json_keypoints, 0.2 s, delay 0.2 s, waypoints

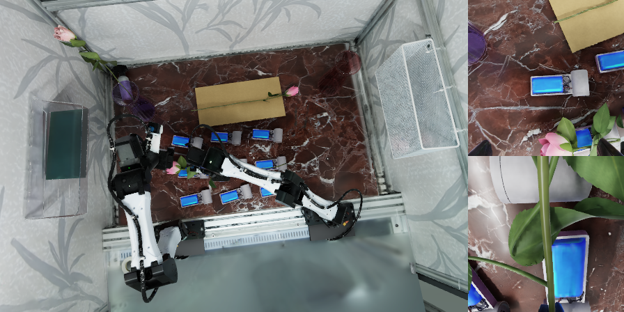R 224 100 71, 0 -10 -100, 99 -13 1, 4. L 307 302 223, 52 -19 -83, -33 -94 1, 78. Camera 108 72 1103, 16 -2 -99, -11 -99 0
{"right": {"points": [224.7, 111.8, 190.6, 212.5, 101.9, 71.1, 235.9, 98.9, 71.3]}, "left": {"points": [243.9, 325.1, 322.6, 290.5, 255.9, 223.5, 322.7, 348.1, 222.4]}}

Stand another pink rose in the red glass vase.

{"right": {"points": [233.3, 58.3, 269.0, 235.8, 57.4, 148.6, 255.2, 52.7, 150.7]}, "left": {"points": [242.5, 324.7, 321.4, 290.0, 255.3, 222.7, 321.6, 348.5, 221.3]}}
